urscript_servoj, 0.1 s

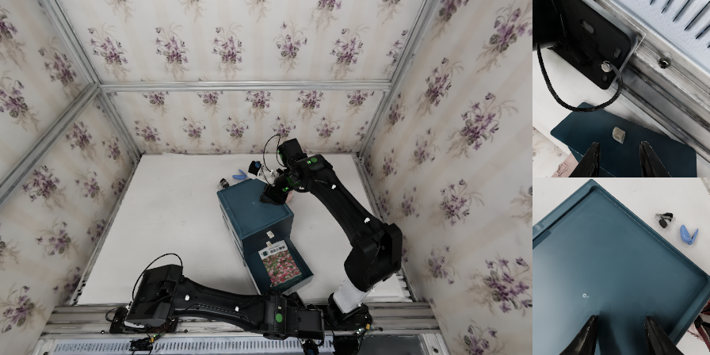R joints 24 95 92 -60 -25 -39, 323 -74 233, 21 56 -80, 94 -34 1, 41. L joints -96 118 92 -46 -24 57, 24 -157 73, 39 -29 -87, -42 79 -45, 32. Camera -140 -69 866, 65 -1 -76, -1 -100 0
servoj([0.4202, 1.6548, 1.6008, -1.0415, -0.4283, -0.6788]) # right
rq_move(137) # right
servoj([-1.6777, 2.0640, 1.5994, -0.8091, -0.4224, 0.9970]) # left
rq_move(162) # left

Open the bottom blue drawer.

servoj([0.4205, 1.6647, 1.6025, -1.0651, -0.4242, -0.6805]) # right
rq_move(139) # right
servoj([-1.6883, 2.0040, 1.5645, -0.8426, -0.4406, 0.9868]) # left
rq_move(161) # left
